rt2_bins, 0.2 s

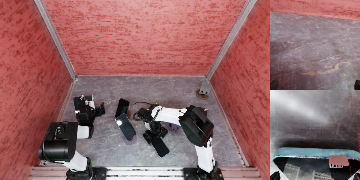R 187 -77 19, -28 -17 -95, 50 -87 1, 88. L 389 311 105, 94 -1 -35, 3 -99 10, 95. Camera -120 54 881, 63 0 -78, 0 -100 0

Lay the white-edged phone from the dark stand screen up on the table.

0 128 128 130 128 126 128 17 128 128 128 128 128 128 0
